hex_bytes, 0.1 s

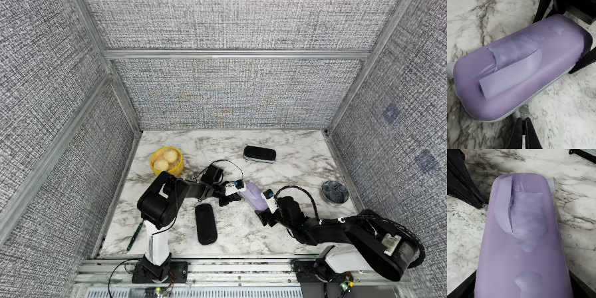R 182 862 373, -47 62 63, 81 1 59, 83. L 68 862 416, 80 60 2, 4 -2 -100, 4. Camera 887, 0 77 64, 100 0 0

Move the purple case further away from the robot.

7F28167F78827F87A13737E77F67DF7B180982CFFF
